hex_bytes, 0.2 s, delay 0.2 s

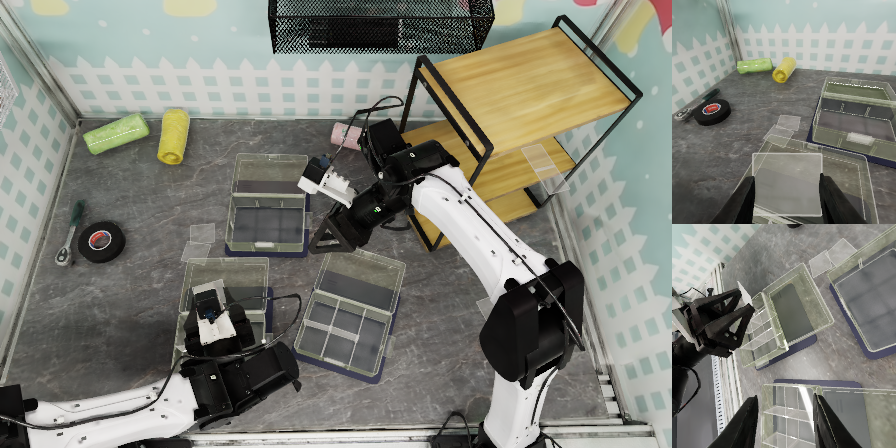R 2 669 329, -73 65 -21, 27 55 79, 39. L -179 736 244, -35 24 91, 94 6 35, 47. Camera 863, 4 88 47, 100 -4 0

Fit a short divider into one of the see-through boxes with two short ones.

80080080080080080092185E90680E6C28B4906883
